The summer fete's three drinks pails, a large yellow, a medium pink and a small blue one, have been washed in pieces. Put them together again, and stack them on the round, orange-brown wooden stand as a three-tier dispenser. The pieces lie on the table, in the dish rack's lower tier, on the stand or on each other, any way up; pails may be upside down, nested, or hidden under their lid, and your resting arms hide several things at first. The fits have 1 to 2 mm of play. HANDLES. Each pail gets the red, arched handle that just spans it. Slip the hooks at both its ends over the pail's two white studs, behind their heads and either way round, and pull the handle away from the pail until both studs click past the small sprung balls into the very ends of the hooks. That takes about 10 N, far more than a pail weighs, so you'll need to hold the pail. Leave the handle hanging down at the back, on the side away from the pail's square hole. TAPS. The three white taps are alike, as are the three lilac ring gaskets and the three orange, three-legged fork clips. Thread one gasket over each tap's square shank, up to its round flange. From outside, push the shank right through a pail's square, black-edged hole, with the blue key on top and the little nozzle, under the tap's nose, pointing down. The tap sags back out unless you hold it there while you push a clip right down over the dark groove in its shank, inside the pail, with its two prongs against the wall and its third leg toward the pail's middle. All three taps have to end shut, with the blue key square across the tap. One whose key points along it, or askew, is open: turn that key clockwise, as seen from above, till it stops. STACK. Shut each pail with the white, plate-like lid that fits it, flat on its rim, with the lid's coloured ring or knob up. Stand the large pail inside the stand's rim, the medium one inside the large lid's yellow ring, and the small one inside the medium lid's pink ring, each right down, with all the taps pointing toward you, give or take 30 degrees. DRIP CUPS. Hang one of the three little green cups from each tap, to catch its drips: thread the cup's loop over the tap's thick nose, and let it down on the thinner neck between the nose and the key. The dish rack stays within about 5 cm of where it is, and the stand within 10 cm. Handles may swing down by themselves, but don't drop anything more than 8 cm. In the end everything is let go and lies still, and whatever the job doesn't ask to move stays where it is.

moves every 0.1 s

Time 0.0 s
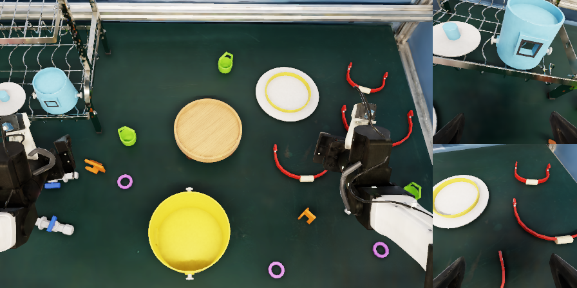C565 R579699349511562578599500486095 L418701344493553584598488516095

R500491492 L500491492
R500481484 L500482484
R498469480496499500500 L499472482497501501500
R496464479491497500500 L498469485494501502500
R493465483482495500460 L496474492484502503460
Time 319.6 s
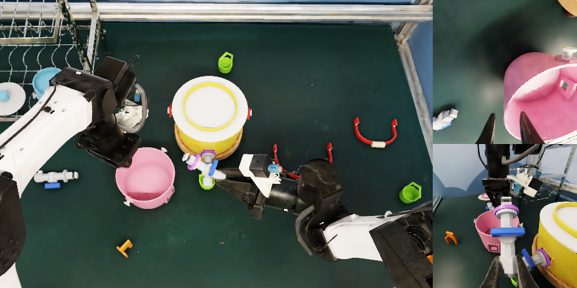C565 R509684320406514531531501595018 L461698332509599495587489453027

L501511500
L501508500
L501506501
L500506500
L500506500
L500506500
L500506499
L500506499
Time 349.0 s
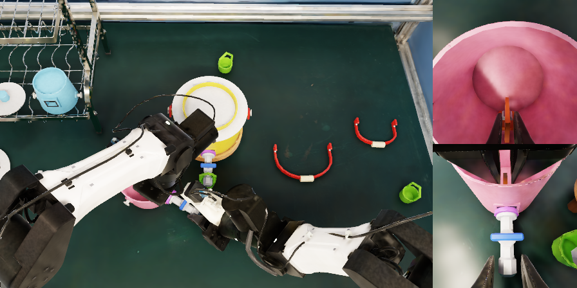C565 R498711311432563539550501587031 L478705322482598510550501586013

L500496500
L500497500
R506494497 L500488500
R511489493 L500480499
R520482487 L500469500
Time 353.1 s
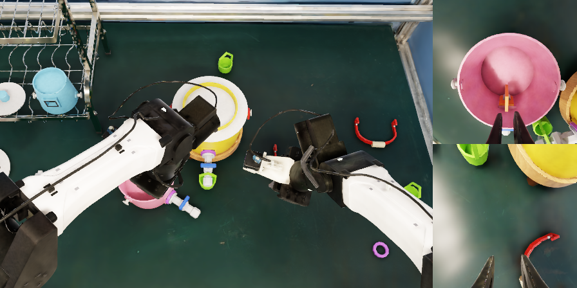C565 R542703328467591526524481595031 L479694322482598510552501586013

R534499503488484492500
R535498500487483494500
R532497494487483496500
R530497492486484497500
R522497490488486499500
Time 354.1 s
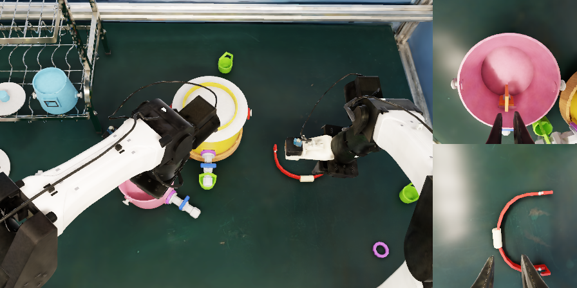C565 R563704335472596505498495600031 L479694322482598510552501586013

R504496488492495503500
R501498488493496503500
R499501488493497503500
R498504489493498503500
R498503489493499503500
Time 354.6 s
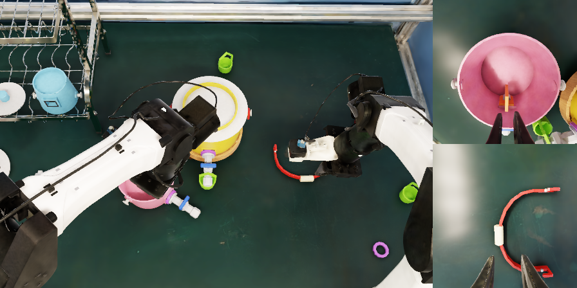C565 R565705335471596501494497600031 L479694322482598510552501586013

R498501490494499502500
R498498491495499502500
R498498491495500502500
R498498491495500502500
R498498491495500502500
R498498491495500502500
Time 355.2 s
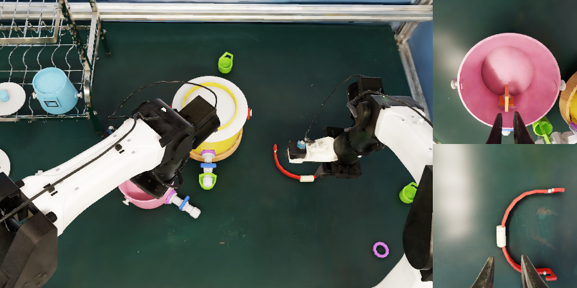C565 R564706334470595499494499600031 L479694322482598510552501586013

R498498493496500502500
R499497496
R500498498
hold
hold
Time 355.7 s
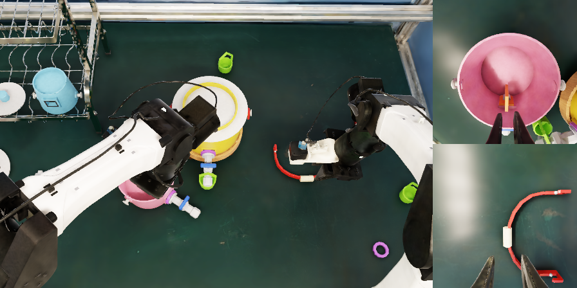C565 R564705332469595496494502600031 L479694322482598510552501586013

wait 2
R500506500
R499513499502500499500
R498518499
R496522499
R497516501
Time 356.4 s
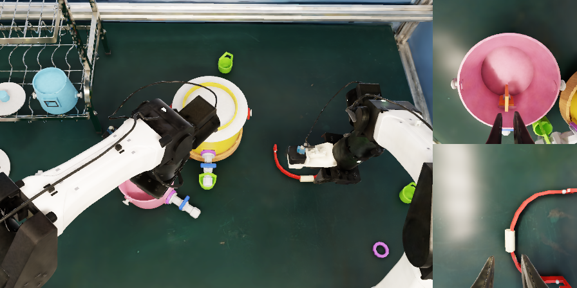C565 R564709331469595496494502600031 L479694322482598510552501586013

R497515503
R496514501
R495515500
R494516499
R494515499
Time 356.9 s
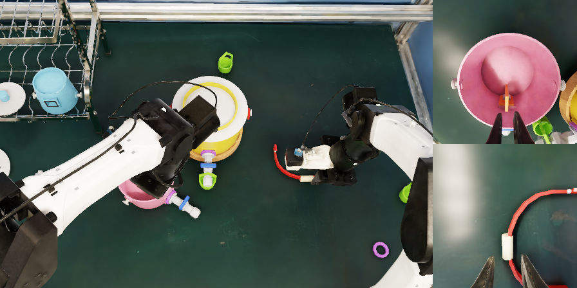C565 R564712332469595497494501600031 L479694322482598510552501586013

R494515499
R494513499
R495510499
R496508499
R497507498
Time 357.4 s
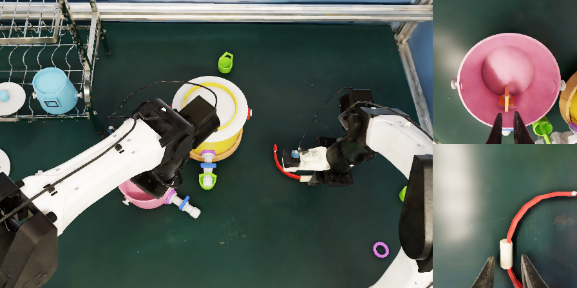C565 R563714332469595498494500600031 L479694322482598510552501586013

R497506497
R497506497
R497506497
R497505497
R499503499
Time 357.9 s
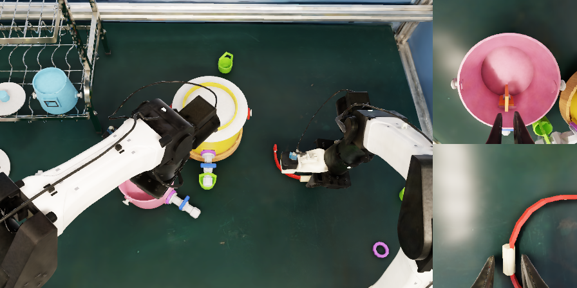C565 R562716331469595497494501600031 L479694322482598510552501586013

hold
hold
hold
hold
hold
R501501499500500500468
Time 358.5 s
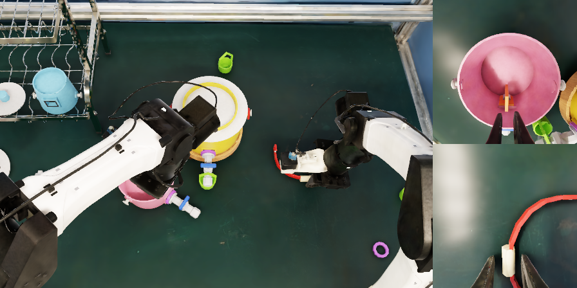C565 R562716332469595498494500600021 L479694322482598510552501586013

R501501500500500500468
R500500500500500500488
R500500500500500500489
R500500500500500500489
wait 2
R500495500
R501491500
R501481499
R501470500
R500471501
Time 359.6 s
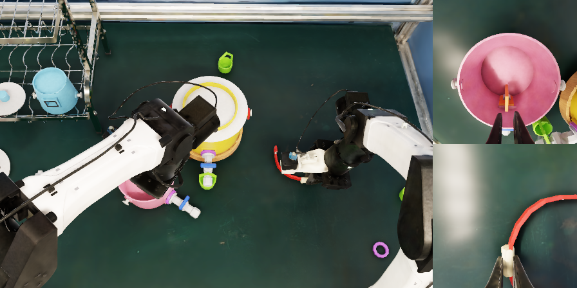C565 R562714331469595496494503600012 L479694322482598510552501586013

R500475503
R500482501
R500486501
R500487502
R500487503
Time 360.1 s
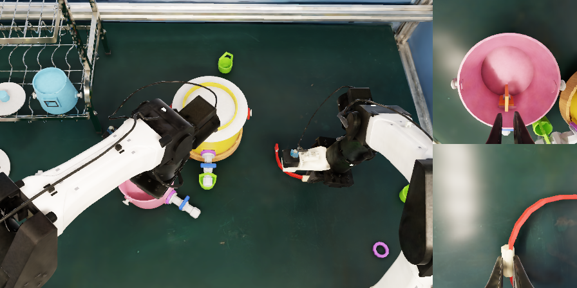C565 R562712330469595495494503600012 L479694322482598510552501586013

R500488504503500500490
R500491504
R500496502
hold
hold
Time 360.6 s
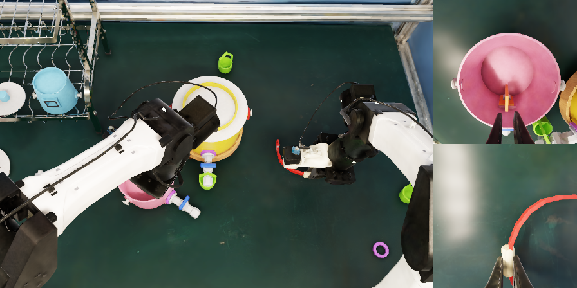C565 R562709331469595498494500600012 L479694322482598510552501586013

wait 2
R496491502499506499490 L498491497501505498506
R491482504498511498490 L496482495502511496506
R486471506498518497490 L492475493503518494500
R482465507498523497490 L490474492504523492500
R481465505498527497490 L488479495504525493500
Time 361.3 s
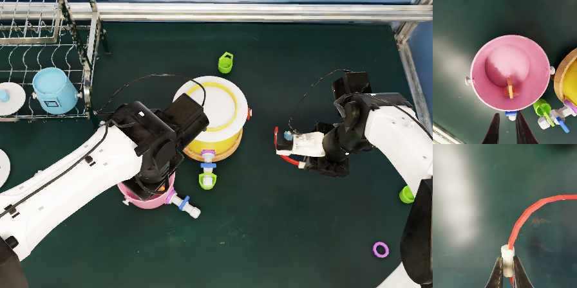C565 R557700334472596503509500600012 L476685319491598516564493576018

R481467505497529497490 L488485498503527494500
R480471505497531498490 L490491501503528495500
R480473507499532499490 L491494502503530495500
R479475508500532500490 L492496505504530495500
R478474510502532501490 L493496507505531495500
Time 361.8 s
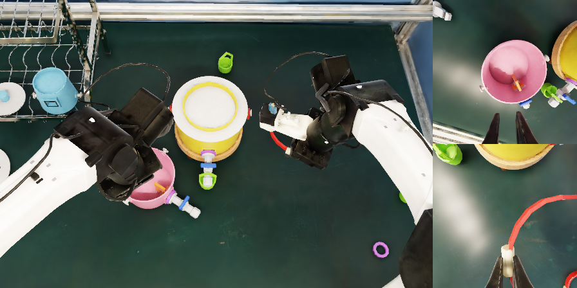C565 R549689335476597509538501592012 L471680318502598519583488555018

R475474514504532502490 L494498509506531495500
R474475515506532503490 L494500510506532495500
R472476517507531505490 L494501512507532495500
R471476519508531507490 L494502515507532495500
R468475521510531509490 L494503517508532495500
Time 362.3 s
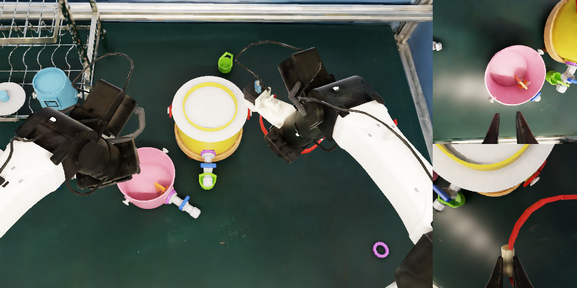C565 R536680337479596520569500572012 L465680320515597520596481521018

R466474523512530511490 L494503518509532495500
R463473524513530513490 L493504519510532495500
R462472525513529515490 L493504520512532495500
R460470525514528517490 L492504521513532495500
R459470525514528518490 L492504521514532495500
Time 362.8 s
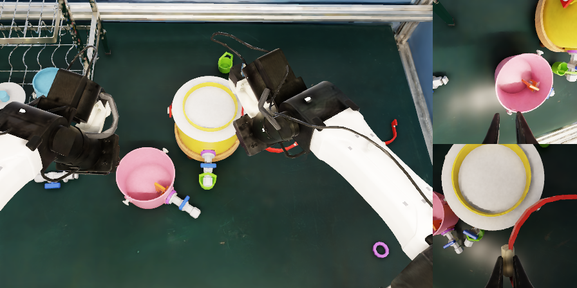C565 R522674339476591534588505548012 L459681326526594521596477487018

R458470523513527520490 L491503522515532495500
R457469522513526521490 L491504522516532495500
R457470521512525523490 L490505522517531495500
R456470520511525524490 L490507521517530495500
R456472518510524525490 L489508520518529496500
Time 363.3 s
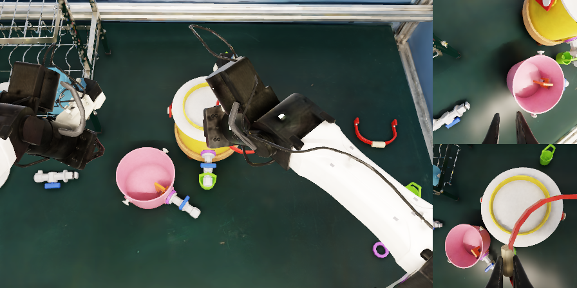C565 R508667340470583547594520526012 L452681331536590526587478456018

R455473518509523526490 L488507520519529496500
R454477516508522526490 L490505518518526497500
R453480516507521527490 L493504517517523497500
R452483515506521528490 L499504512513517497500
R452485514505520529490 L503505508509512497500
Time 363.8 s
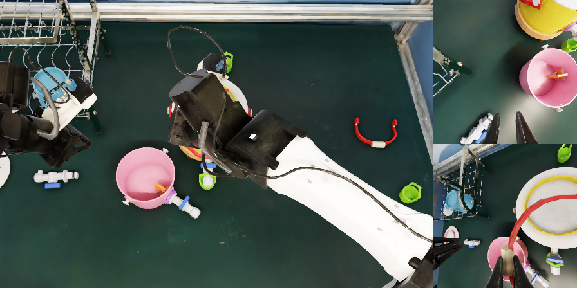C565 R491660338460571557588546504012 L445682335544584531572487432018

R451488513504519529490 L505505506505508497500
R450491512504519530490 L505505506504505497500
R450499512503518530490 L504505506503503497500
R451506512502517529490 L504505506502502497500
R465507513502513522490 L503504505501502497500
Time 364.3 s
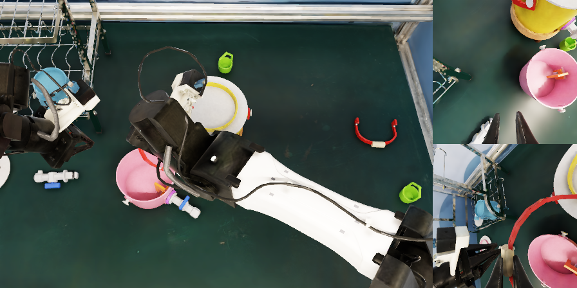C565 R475660337452561563572568490012 L446682336546583531569489428018

R469516512502512520490 L501503504
R470522510501511520490 L500501502
R468525509501510520490
R468527506501509519490
R472523505501509518490
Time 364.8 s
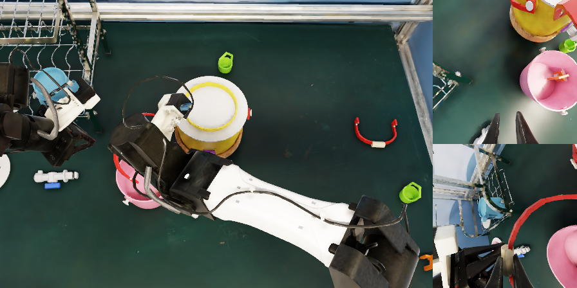C565 R464671336447555565556580478012 L447683337548582532567488427018

R476517505502509518490
R482510506503507514490
R488510506503506512490
R492511505503505510490
R494514504503505508490
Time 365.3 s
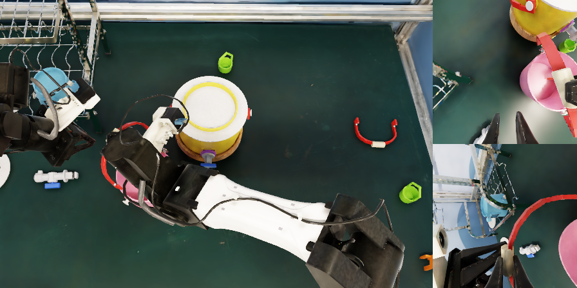C565 R460675335444549567545585474012 L447683337548582532567488427018

R494513503503504506490
R496513503503504505490
R498512503504503504490
R500513503504503503490
R500513503504503503490
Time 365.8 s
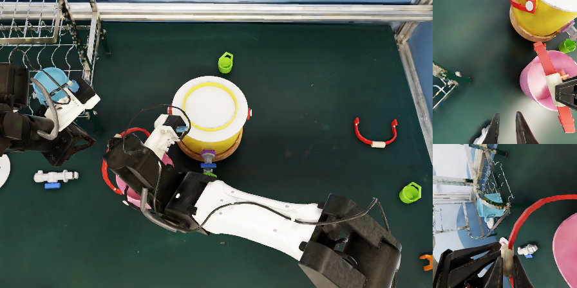C565 R460679334444548567543586473012 L447683337548582532567488427018

R499510503504503503490
R498507504504502503490
R498505504504502503490
R497505504504502503490
R498505504503502502490
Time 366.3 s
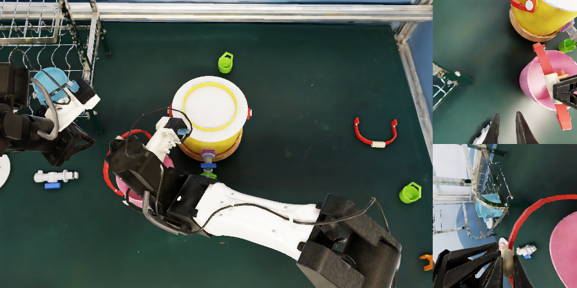C565 R460680334444548568542587473012 L447683337548582531567488427018

R498505504503502502490
R498505504503502502490
R498505504503502502490
R498503503503502502490
R497499502
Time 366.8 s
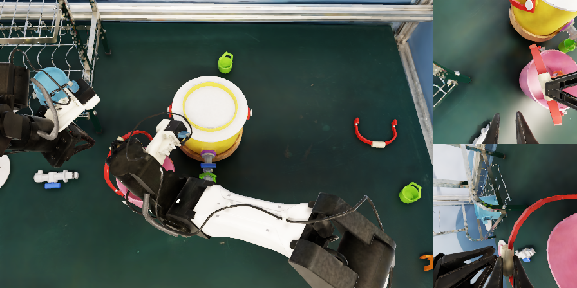C565 R460682335445546569541588474012 L447683337548582531567488427018

R498495502
R499496501
hold
hold
hold
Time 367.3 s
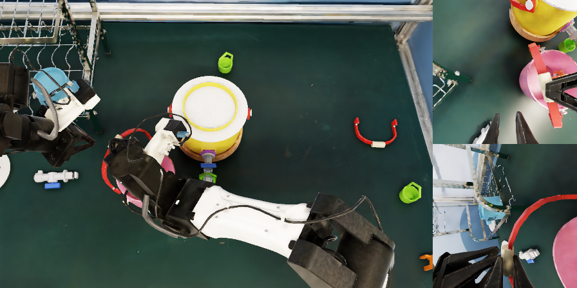C565 R459681335444544571539589476012 L447683337548582531567488427018

hold
R500501497501499501490
R500501495503499504490
R502506494503499504490
R502506495503499504490
R502505497503500504490
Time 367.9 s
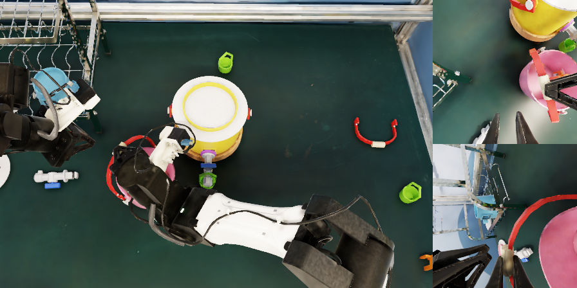C565 R461685333443542571538590476012 L447683337548582531567488427018

R502504498502500503490
R502503498
R501504498
R501505498
R501505498
